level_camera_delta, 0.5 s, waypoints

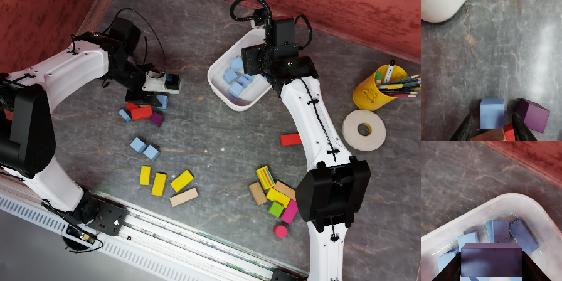R 133 695 406, -16 77 62, 97 0 26, 59. L -133 733 292, 46 88 -9, -16 -2 -99, 41. Camera 786, 1 97 22, 100 -1 0

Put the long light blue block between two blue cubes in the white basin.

R496536508501501500489 L500520502499498500500
